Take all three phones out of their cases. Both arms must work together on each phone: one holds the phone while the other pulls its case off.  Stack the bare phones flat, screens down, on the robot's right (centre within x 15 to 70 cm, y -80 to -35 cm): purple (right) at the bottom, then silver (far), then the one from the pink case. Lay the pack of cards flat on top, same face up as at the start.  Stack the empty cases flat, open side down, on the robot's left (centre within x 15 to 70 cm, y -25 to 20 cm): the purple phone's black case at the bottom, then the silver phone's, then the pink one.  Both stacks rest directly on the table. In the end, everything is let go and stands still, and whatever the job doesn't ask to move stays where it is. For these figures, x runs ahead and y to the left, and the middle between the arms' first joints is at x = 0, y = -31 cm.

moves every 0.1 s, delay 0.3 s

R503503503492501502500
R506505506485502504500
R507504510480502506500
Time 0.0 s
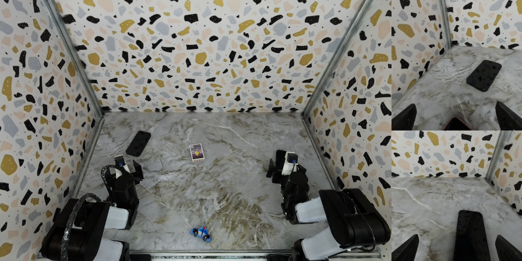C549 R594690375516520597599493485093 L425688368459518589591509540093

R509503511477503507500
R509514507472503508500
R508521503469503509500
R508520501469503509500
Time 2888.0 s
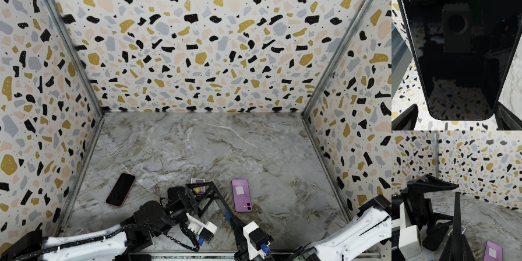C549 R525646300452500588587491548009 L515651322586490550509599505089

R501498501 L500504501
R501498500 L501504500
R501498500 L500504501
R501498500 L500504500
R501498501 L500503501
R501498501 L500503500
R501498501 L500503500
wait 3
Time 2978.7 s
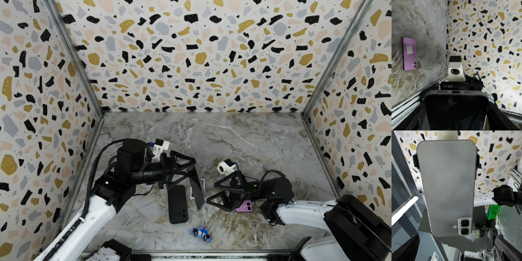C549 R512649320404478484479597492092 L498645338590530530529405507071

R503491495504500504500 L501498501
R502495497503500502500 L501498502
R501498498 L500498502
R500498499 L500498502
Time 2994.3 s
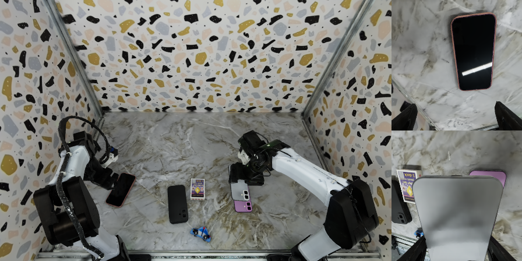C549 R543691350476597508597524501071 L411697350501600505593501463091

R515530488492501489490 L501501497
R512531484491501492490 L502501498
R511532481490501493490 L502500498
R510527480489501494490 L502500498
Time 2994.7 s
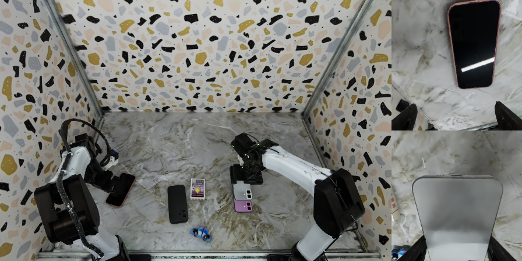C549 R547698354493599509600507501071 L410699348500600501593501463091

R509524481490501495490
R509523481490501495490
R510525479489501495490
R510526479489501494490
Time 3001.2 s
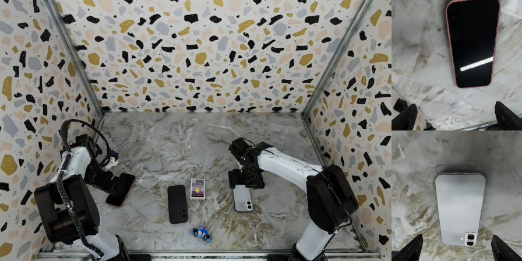C549 R549703351499600503600501500083 L411699347500600500593500464091

R500490500
R500490501
R499490501
R499492502
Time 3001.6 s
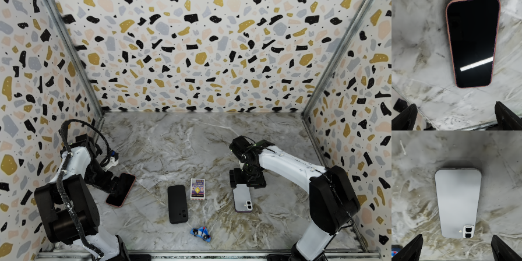C549 R550701350500600501600500500083 L411699347500600500593500464091

R499495502
R499498501
hold
hold
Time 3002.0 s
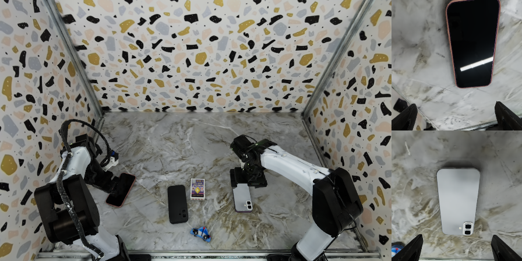C549 R550698350499600502600501501083 L411699347500600500593500464091

R499486500501500500460 L504507497500498500500
R499471499502500500460 L509514493501497500500
R499459497503500501465 L512519490501495500500
R497459487509498502485 L515522492503493501500
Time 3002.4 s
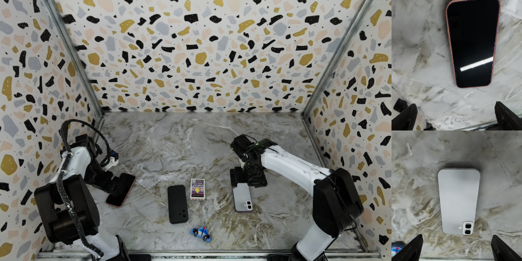C549 R550698350499600503600501501075 L411699347500600500593500464091

R495465477514496502492 L515525495505491502500
R493475472518495502500 L511525499505492502500
R495484473520497501500 L504524505504494501500
R495491480522498501500 L499514511505495501500
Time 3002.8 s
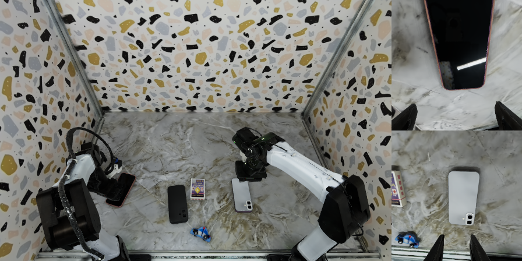C549 R547685349494599510600506504031 L415706341501600498594498467091

R493491486524499503500 L498508511504497501500
R491489490525500504500 L499506508502498501500
R490486492526501505500 L499506505
R489485492527501505500 L500505503
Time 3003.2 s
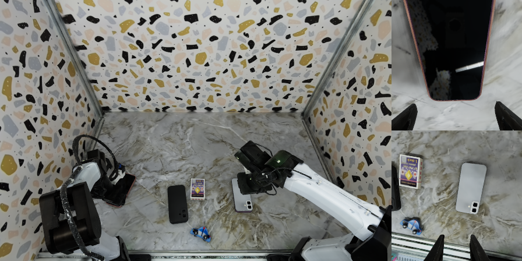C549 R544676337488595528598508516031 L418711340500600501596500471091

R489485493527502506500 L500505502
R490483493528502506500 L500505501
R490481494529503507500 L500504500
R489480494529503508500 L500502500
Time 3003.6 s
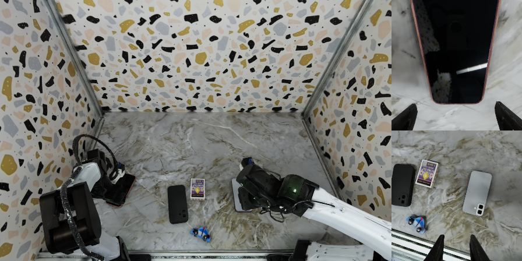C549 R541671328480586548596508526031 L417712341499600503596501472091

R490479494529504509500
R490478494529504510500
R490477493530504510500
R490476492530504511500
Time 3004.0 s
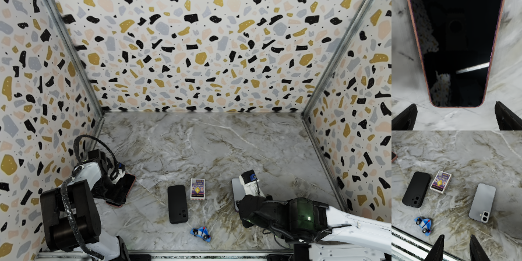C549 R537665320470571564593506537031 L418713341500600502596501473091

R491475491530504511500
R491474490530504512500
R491474488530504511500
R494482495523505509500
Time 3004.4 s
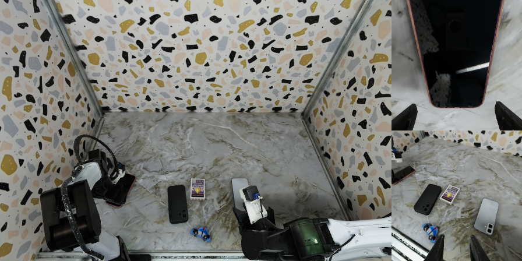C549 R533659313461551576590502544031 L418713341500600502596501473091

R495483495522504509500
R497483495521504509500
R495484492521502508500
R496488495517503507500
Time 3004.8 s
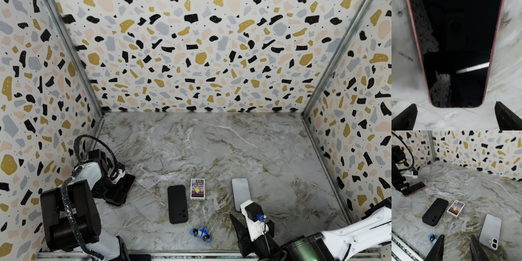C549 R529653307455531584588498548031 L418713341500600502596501473091

R497490496515503506500
R497490496514503505500
R497492494514502504500
R497493495514502504500
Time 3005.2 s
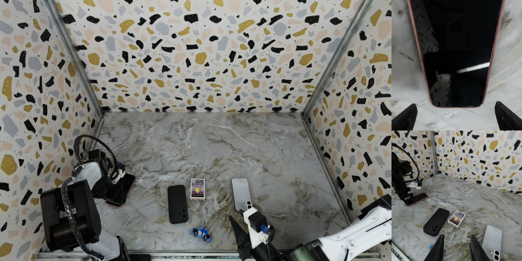C549 R528650304452518586587497549031 L418713341499600502596501473091

R498493495514502504500
R498491495513502505500
R499490496511503505500
R500492498509503505500
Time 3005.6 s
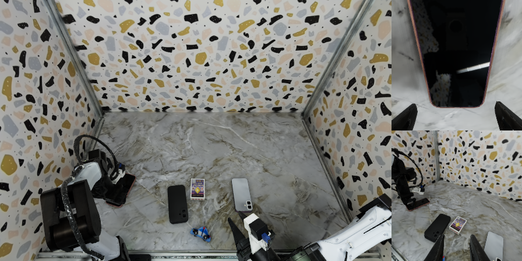C549 R526648302450509586586494550031 L418713341499600502596501473091

R502496501507504504500
R503498502506503504500
R503500502506503503500
R503501502505502503500
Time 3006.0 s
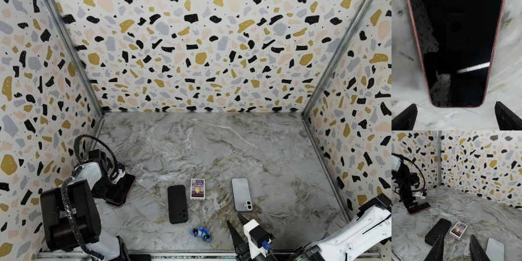C549 R525646300449503586586492551031 L418713341499600502596501473091

R502500502504502502500
R502499502504501502500
R502499502504501501500
R502499502504501501500
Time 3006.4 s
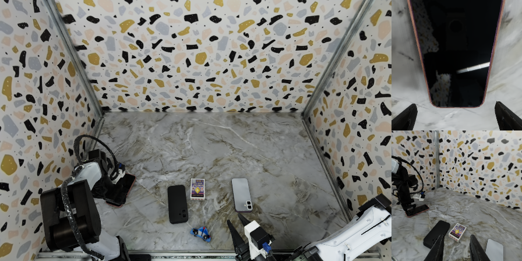C549 R525646300451501587587492549031 L418713341499600502596501473091

R502498502504501501500
R503497503504501501500
R503497503503501502500
R503497503503501502500
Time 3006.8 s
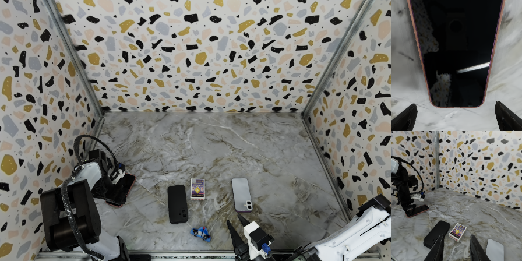C549 R525646299451500587587492549031 L418713341499600502596501473091

R503497502502502501500 L500503500500500500492
R503497502 L500506500500500500492
R503497502 L500507499500500500495
R503497502 L500509498
R503497502 L500510497
R503497502 L500509497
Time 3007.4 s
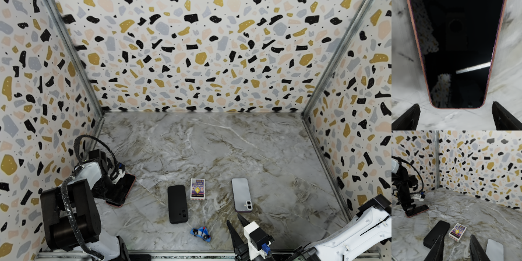C549 R525646299451500587587492549031 L417713341499600502596501473084

R503496502 L500507497
R503496502 L500504498
R503496502 L500503497
R503496502 L500503497
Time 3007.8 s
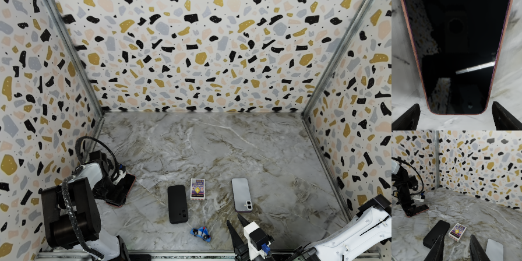C549 R525646300451500587587492549031 L418715341499600502596501473084

R504496502 L500503496
R504496502 L500503497
R504496502 L500502498
R504496502
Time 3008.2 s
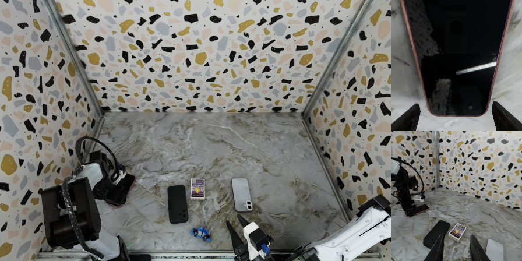C549 R525647299451500587587492549031 L418716341499600503596501473084

R503496502
R503497502
R503497502
R503497502
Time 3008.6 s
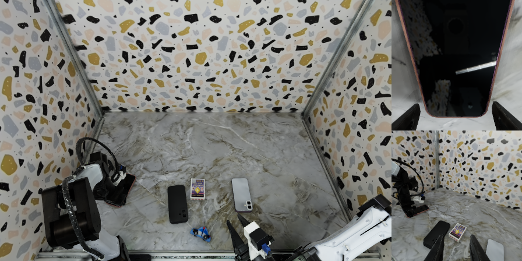C549 R525646300451500587587492549031 L418716341499600502596501472084

R503497502
R503497501
R503498501
R503497502
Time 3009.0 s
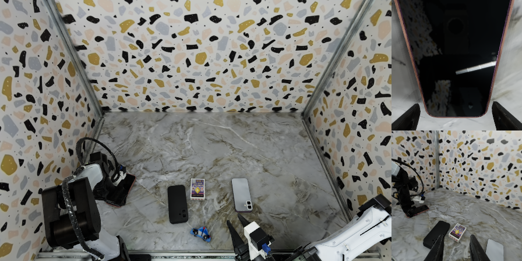C549 R525646300451500587587492549031 L418716341499600502596501472084

R503497502
R503497502
R503498502
R503498502
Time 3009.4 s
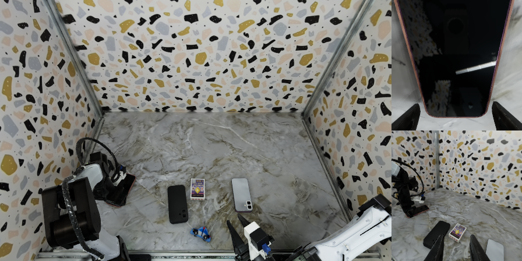C549 R525646299451500587587492549031 L418716341499600502596501472084

R503498502
R503497502
R503497502
R502497502 L500500500500500500471
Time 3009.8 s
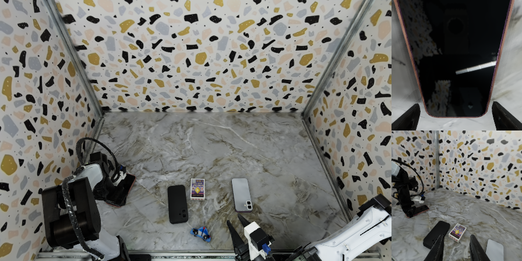C549 R525646299451500587587492549031 L418716341499600502596501472084

R502498501 L500500500501500500471
R502498501 L500500500501500500481
R503498502 L497500501
R503498502 L497500501
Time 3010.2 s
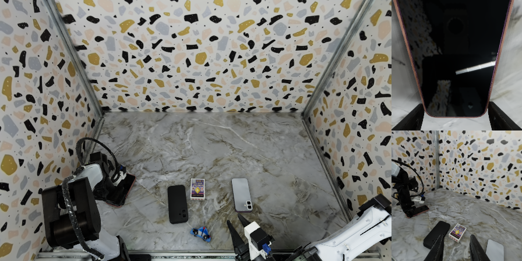C549 R525646299451500587587492549031 L418716341500600502596500472066

R503498502 L497500502
R503498501 L497500502
R503497501 L497500502
R503497502 L497500502
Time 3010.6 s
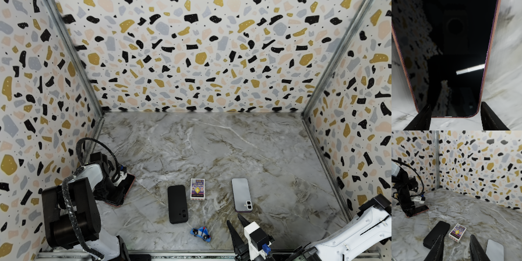C549 R525646299451500587587492549031 L419716341501600502596499472056

R503497502 L497499501
R503497502 L497500501
R503498501 L497500501
R503498502 L497499502
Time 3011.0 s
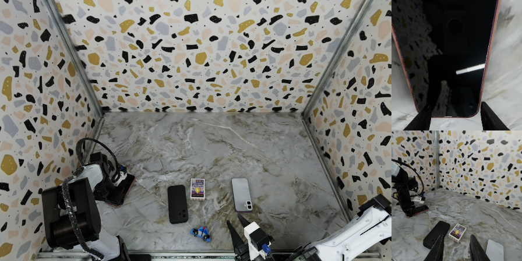C549 R525646299451500587587492549031 L419716341501600502596499472056

R503498502 L497499502
R502498502 L497499502
R502498501 L497500501
R502498501 L497499501
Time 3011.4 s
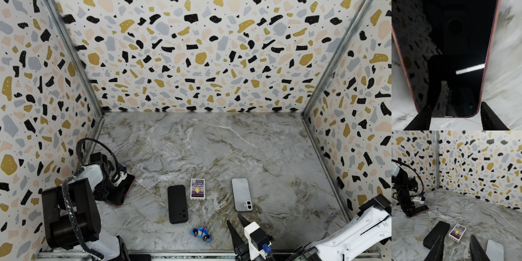C549 R525646299451500587587492549031 L419716340501600502596499472056

R503498501 L497500501
R503498502 L497499502
R503498502 L497499501
R503498502 L497500501
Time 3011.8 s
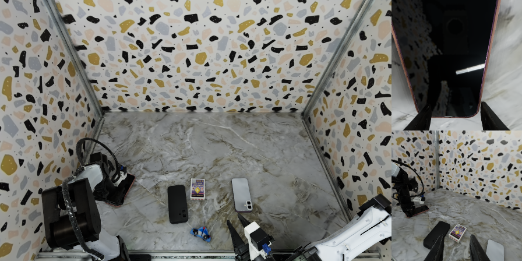C549 R525646299451500587587492549031 L419716340501600502596499472056

R503498501 L497500501
R503498501 L497499501500499502527
R502498501 L497500501500499502527
R502498502 L499499501500499500515
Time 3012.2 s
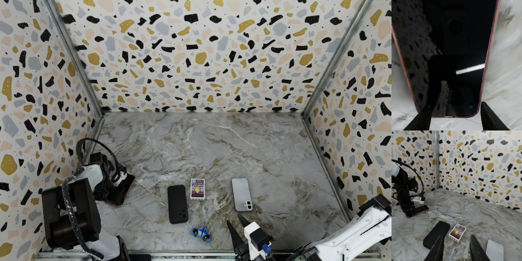C549 R525646299451500587587492549031 L419716341501600502596499472056

R503498502
R503498501
R502498501
R502498502
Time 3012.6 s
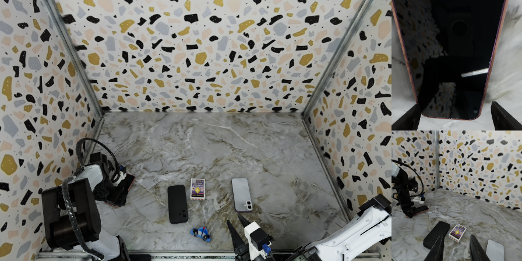C549 R525646299451500587587492549031 L418716341499600503596502472082

R503498502
R503498501
R503498501
R503498502
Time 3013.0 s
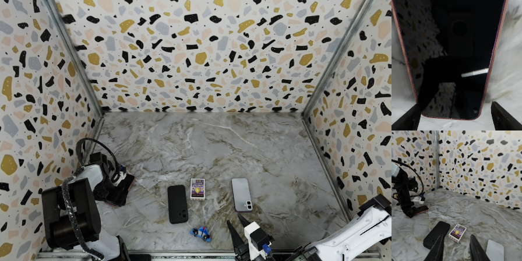C549 R525646299451500587587492549031 L418716341499600503596502472082

R503498502
R503498502
R502498501
R502498501
R502498501
R502498501
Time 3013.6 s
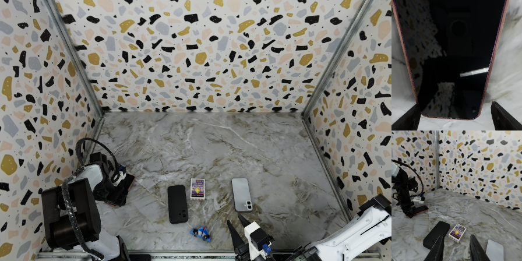C549 R525646300451500587587492549031 L418716341499600503596501473082

R502498501
R502498501
R502498501
R502498502
R503498502 L499497501500501500500
R503498501 L498495501500502500500
R502498501 L495496500500504500500
R503498502 L495498498499506499500
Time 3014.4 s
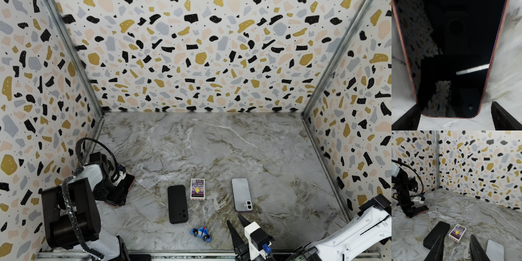C549 R525646299451499587587492549031 L418716341500600503596501473082

R503498502 L496500496498507499500
R503499501 L499500497498506499500
R503499501 L501500498499505499500
R503499502 L503500498499504499500
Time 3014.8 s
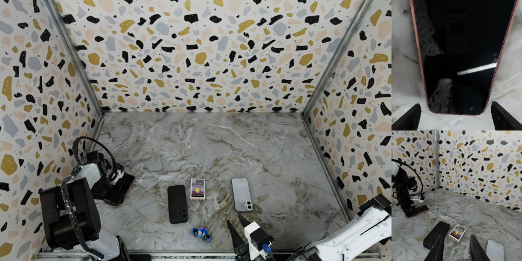C549 R525646299451499587587492549031 L415715342499600504596502472082

R503498502 L503500498499503499500
R503498502 L503500498499503499500
R503498501 L503500498499503499500
R503498501 L503500498
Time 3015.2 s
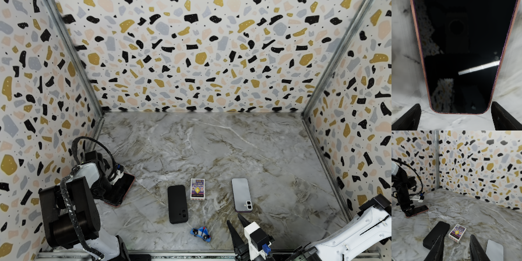C549 R525646299451499587587492549031 L415715342499600503595502470082

R503498502 L502500499
R503497502
R502498501
R502498501
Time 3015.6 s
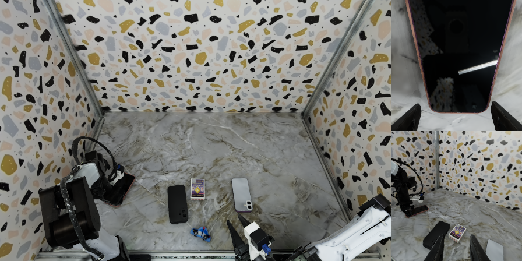C549 R525646299451499587587492549031 L415715341499600502595501468082

R502498501
R502498501
R502498501 L501502500
R502498501 L501504501
R502498501 L502506501
R502498501 L502507501
R502498501 L501506501
R502498501 L501505501
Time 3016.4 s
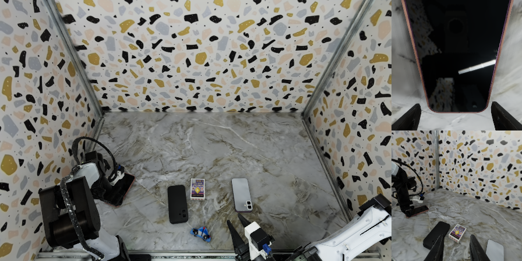C549 R525646300451499587587492549031 L415715341500600502595501467082

R502498501 L502504500
R502498501 L502504500
R502498502 L502504499
R503498502 L502504499
